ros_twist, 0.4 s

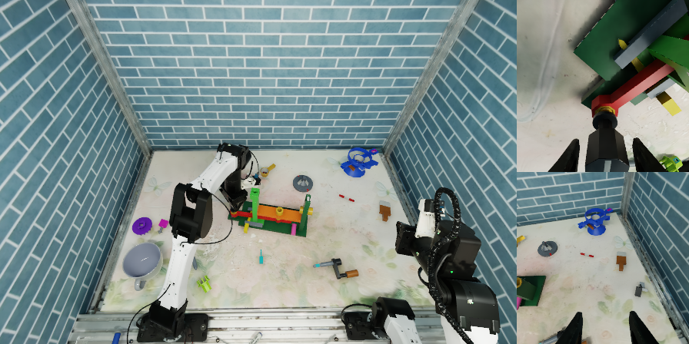R 188 -342 292, 84 -17 -52, -20 -98 1, 42. L 395 146 80, -15 5 -99, -81 -57 9, 50. Camera -126 62 903, 64 -1 -77, -1 -100 1

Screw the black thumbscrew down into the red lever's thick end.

right_twist: {linear: {x: 0.000, y: 0.000, z: 0.000}, angular: {x: 0.00, y: 0.00, z: 0.00}}
right_gripper: {position: 0.042}
left_twist: {linear: {x: -0.002, y: 0.000, z: 0.000}, angular: {x: 0.00, y: 0.00, z: 0.00}}
left_gripper: {position: 0.050}
